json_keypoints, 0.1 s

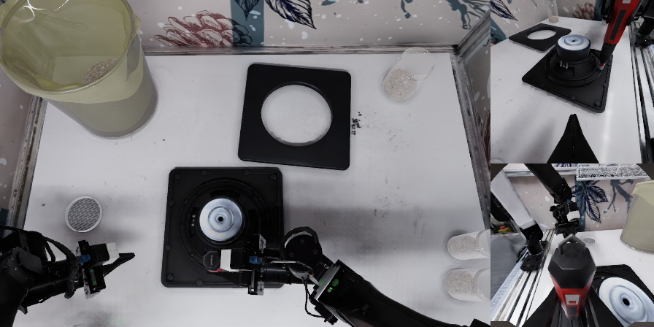R 175 67 163, 4 98 -20, 100 -5 -4, 32. L 190 253 98, 32 -80 -51, -93 -38 1, 0. Camera 147 2 848, 31 1 -95, 0 -100 -1
{"right": {"points": [170.2, -50.1, 187.3, 149.4, 68.6, 163.8, 201.2, 65.9, 161.7]}, "left": {"points": [151.9, 349.0, 159.5, 180.6, 249.4, 98.4, 199.2, 256.9, 98.1]}}

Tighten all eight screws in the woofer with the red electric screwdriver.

{"right": {"points": [165.7, -55.9, 166.3, 159.5, 60.0, 134.2, 179.4, 58.9, 132.5]}, "left": {"points": [152.0, 349.1, 159.5, 180.6, 249.3, 98.4, 199.1, 256.8, 98.1]}}
